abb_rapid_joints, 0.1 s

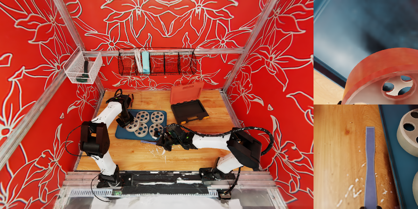R joints 55 86 38 6 -19 -14, 180 37 80, 15 76 -63, 98 -22 -3, 12. L joints -12 101 80 -69 0 -48, 313 239 99, 0 -1 -100, 60 -80 0, 41. Camera -143 45 865, 64 -2 -77, -5 -100 -2
T_ROB_R: MoveAbsJ [54.6,86.0,38.2,5.5,-18.7,-14.3], vmax, fine, tool0;
T_ROB_R: g_MoveTo 12.0;
T_ROB_L: MoveAbsJ [-12.1,101.0,80.0,-69.3,-0.1,-48.3], vmax, fine, tool0;
T_ROB_L: g_MoveTo 40.9;

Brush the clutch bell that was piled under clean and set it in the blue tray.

T_ROB_R: MoveAbsJ [50.9,87.3,48.8,-0.8,-23.8,-18.6], vmax, fine, tool0;
T_ROB_R: g_MoveTo 0.0;
T_ROB_L: MoveAbsJ [-12.1,101.1,80.0,-69.3,-0.1,-38.7], vmax, fine, tool0;
T_ROB_L: g_MoveTo 20.3;
